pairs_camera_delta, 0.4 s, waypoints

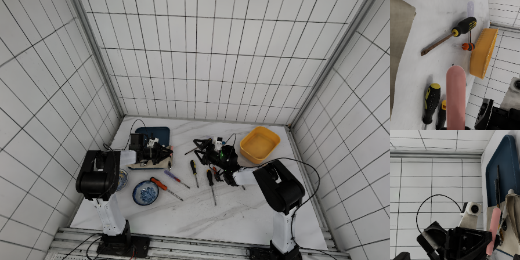R 7 83 870, -79 -42 45, 5 69 72, 80. L -129 119 920, 86 3 51, 33 -80 -50, 11. Camera 857, 2 -67 -74

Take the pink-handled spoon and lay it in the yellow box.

R: position x=-10 y=-8 z=-5 rotation rx=+0.8 ry=-2.9 rz=+1.0 grip=-1 | L: position x=+38 y=-41 z=-53 rotation rx=+12.0 ry=+12.0 rz=-6.4 grip=-11
